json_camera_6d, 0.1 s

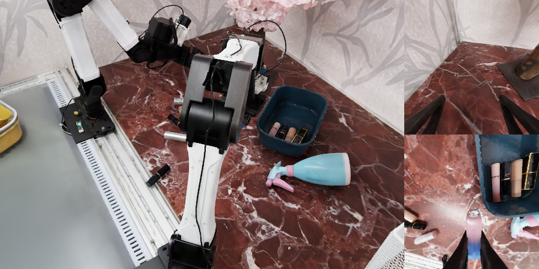R 111 -40 927, 10 59 80, 81 41 -41, 19. L -41 -292 1187, 58 -23 78, 77 48 -43, 93. Camera 738, 0 -70 -72
{"right": {"position": [0.111, -0.040, 0.927], "rotation": [0.572, -0.696, 0.434, 0.814, 0.414, -0.408], "gripper": 0.019}, "left": {"position": [-0.041, -0.292, 1.187], "rotation": [0.275, -0.848, -0.452, 0.766, 0.478, -0.429], "gripper": 0.093}}

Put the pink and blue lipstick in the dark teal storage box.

{"right": {"position": [0.147, -0.049, 0.932], "rotation": [0.523, -0.707, 0.476, 0.848, 0.377, -0.373], "gripper": 0.000}, "left": {"position": [-0.041, -0.292, 1.187], "rotation": [0.275, -0.848, -0.453, 0.767, 0.478, -0.429], "gripper": 0.093}}
